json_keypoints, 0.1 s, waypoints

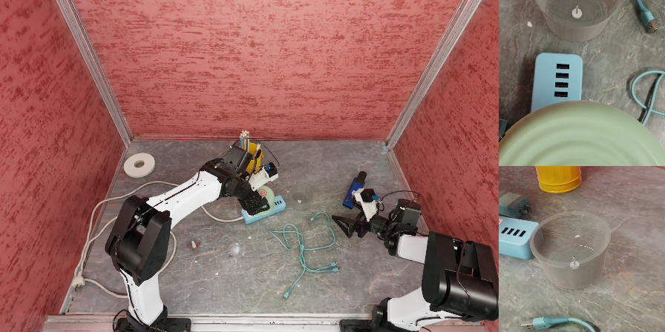R 335 -260 108, 67 67 -34, 69 -72 -5, 95. L 358 15 140, 24 -56 -79, -89 -45 5, 85. Camera -127 56 885, 64 -1 -77, 0 -100 1
{"right": {"points": [255.3, -340.1, 148.6, 295.4, -218.8, 111.3, 375.1, -301.6, 105.3]}, "left": {"points": [329.5, 82.5, 234.6, 311.0, -8.7, 142.4, 404.9, 38.7, 136.9]}}

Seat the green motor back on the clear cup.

{"right": {"points": [249.5, -341.0, 159.8, 284.4, -218.0, 122.3, 368.9, -296.9, 120.6]}, "left": {"points": [345.0, -5.3, 259.2, 361.0, -97.4, 169.0, 435.7, -32.2, 170.2]}}
